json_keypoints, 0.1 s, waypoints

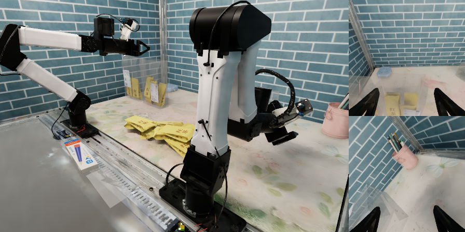R 380 -361 110, 93 -32 -20, -37 -65 -67, 77. L 324 278 302, 99 -4 -11, -4 -100 -1, 81. Camera -292 -502 377, 67 63 -39, 68 -73 0
{"right": {"points": [269.1, -322.7, 134.4, 398.1, -329.8, 142.5, 362.1, -392.6, 77.5]}, "left": {"points": [204.8, 282.3, 315.1, 322.0, 227.0, 301.8, 326.0, 328.3, 302.4]}}

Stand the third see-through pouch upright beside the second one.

{"right": {"points": [271.3, -282.2, 132.2, 391.3, -318.1, 155.0, 365.0, -351.5, 80.8]}, "left": {"points": [169.8, 293.9, 315.1, 287.0, 239.3, 298.7, 290.3, 340.9, 298.7]}}
